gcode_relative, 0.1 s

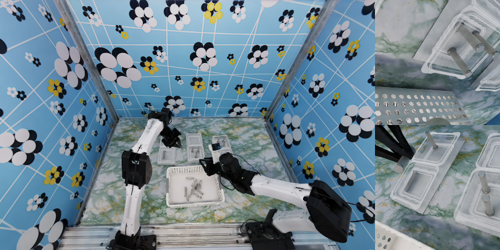R 307 -44 158, 70 55 -46, 39 -83 -40, 30. L 418 73 148, -10 -49 -86, 51 -77 38, 11. Camera -74 84 878, 66 -7 -75, -10 -99 1

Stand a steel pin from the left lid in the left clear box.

T1 G91 G1 X3.6 Y2.6 Z1.4 A-0.5 B-3.7 C1.3 S31.4
T2 G91 G1 X-3.3 Y-4.2 Z2.8 A-1.8 B2.8 C2.1 S0.0
